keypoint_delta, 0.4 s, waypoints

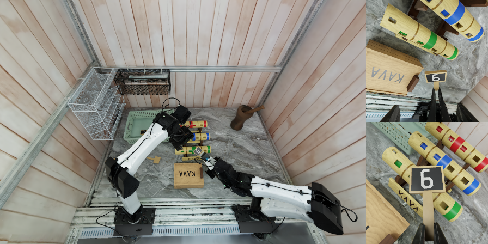R 128 754 356, -41 46 78, 71 -37 60, 11. L 16 657 400, 35 92 15, 75 -37 55, 61. Camera 904, 0 77 63, 100 0 0

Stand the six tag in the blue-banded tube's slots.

R473474503501470516487478501 L500500500503498502496501497
